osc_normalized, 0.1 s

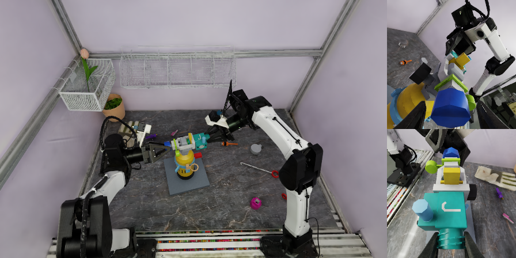R 348 -4 265, -19 84 -51, 97 23 2, 33. L 303 160 259, 25 -97 -2, -66 -18 73, 62. Camera -110 67 878, 63 -2 -77, -2 -100 0

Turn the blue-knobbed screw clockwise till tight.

[0.000, 0.000, 0.000, 0.000, 0.000, 0.000, 1.00, 0.001, 0.000, 0.002, -0.084, 0.294, 0.008, -0.35]
